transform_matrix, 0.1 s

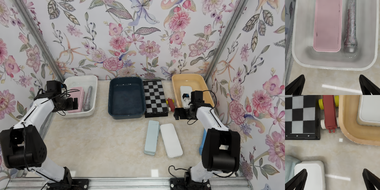R 361 -310 103, 44 16 -89, 9 -99 -13, 93. L 394 369 151, 47 8 -88, 16 -99 0, 92. Camera -138 -58 888, 64 -1 -77, -1 -100 1
right matrix: 0.895 0.094 0.436 0.361 0.029 -0.987 0.155 -0.310 0.445 -0.126 -0.887 0.103; gripper: 0.093
left matrix: 0.865 0.163 0.475 0.394 0.142 -0.987 0.079 0.369 0.481 -0.001 -0.877 0.151; gripper: 0.092

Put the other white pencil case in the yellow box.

right matrix: 0.877 0.126 0.463 0.326 0.033 -0.979 0.203 -0.286 0.479 -0.163 -0.863 0.110; gripper: 0.094
left matrix: 0.865 0.164 0.474 0.394 0.143 -0.987 0.080 0.369 0.481 -0.002 -0.877 0.152; gripper: 0.093
